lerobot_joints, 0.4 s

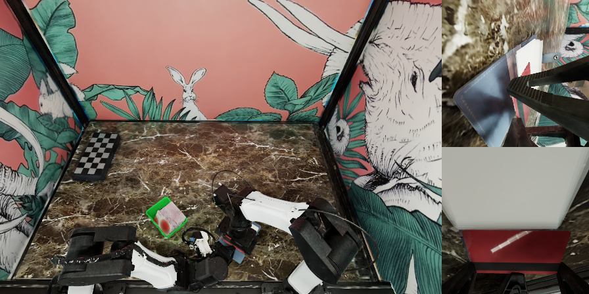R joints 43 90 48 -52 -10 76, 147 -128 37, -16 7 -98, -55 -84 3, 85. L joints -84 113 44 31 -34 -113, 131 -118 34, 61 -60 -52, 37 -36 85, 0. Camera -128 -75 881, 63 -1 -77, 0 -100 1
{"right_j1.pos": 43.2, "right_j2.pos": 89.5, "right_j3.pos": 48.1, "right_j4.pos": -52.0, "right_j5.pos": -9.5, "right_j6.pos": 75.7, "right_grip.pos": 91, "left_j1.pos": -83.6, "left_j2.pos": 113.0, "left_j3.pos": 43.9, "left_j4.pos": 30.8, "left_j5.pos": -34.4, "left_j6.pos": -113.4, "left_grip.pos": 0}

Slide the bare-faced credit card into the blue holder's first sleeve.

{"right_j1.pos": 43.6, "right_j2.pos": 89.8, "right_j3.pos": 48.5, "right_j4.pos": -50.5, "right_j5.pos": -8.9, "right_j6.pos": 76.2, "right_grip.pos": 87, "left_j1.pos": -82.8, "left_j2.pos": 117.6, "left_j3.pos": 43.1, "left_j4.pos": 34.8, "left_j5.pos": -33.8, "left_j6.pos": -114.0, "left_grip.pos": 1}
